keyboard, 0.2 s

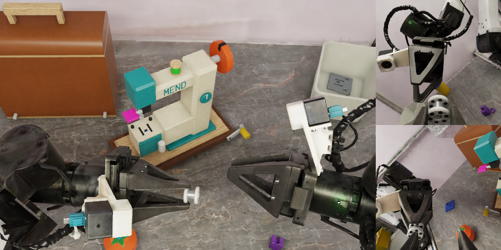R 86 419 235, -95 8 31, 29 66 69, 39. L 5 430 204, 99 -6 -11, -4 72 -70, 21. Camera 681, 3 81 59, 100 -4 0

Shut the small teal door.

R> a6 f3 s2 k1 q1 L> x10
